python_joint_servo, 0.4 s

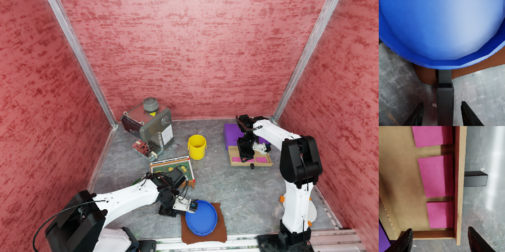R joints 11 118 94 -66 -1 106, 386 -229 74, 0 -1 -100, -100 8 0, 61. L joints -44 79 40 -44 9 60, 142 130 36, -3 -18 -98, -97 25 -2, 42. Camera -99 62 803, 70 -1 -71, -4 -100 -2
right.servo_j([0.193, 2.054, 1.635, -1.144, -0.011, 1.850])
right.gripper.move(0.061)
left.servo_j([-0.764, 1.382, 0.692, -0.769, 0.159, 1.040])
left.gripper.move(0.042)

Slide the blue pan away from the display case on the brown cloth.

right.servo_j([0.193, 2.052, 1.635, -1.144, -0.011, 1.850])
right.gripper.move(0.062)
left.servo_j([-0.764, 1.396, 0.667, -0.746, 0.155, 1.032])
